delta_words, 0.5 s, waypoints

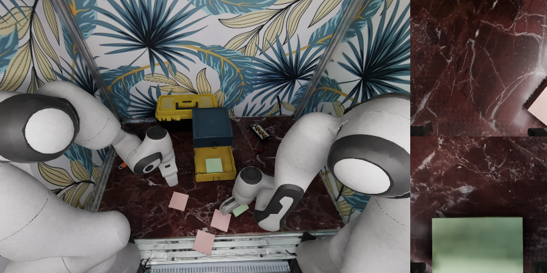R 162 842 287, 0 100 0, 86 0 52, 77. L -164 780 417, 0 100 0, 41 0 -91, 76. Camera 872, 1 78 63, 100 -1 0

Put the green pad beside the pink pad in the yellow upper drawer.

R down 7 tipaway 0 open 1 L right 0 tipaway 0 open 2
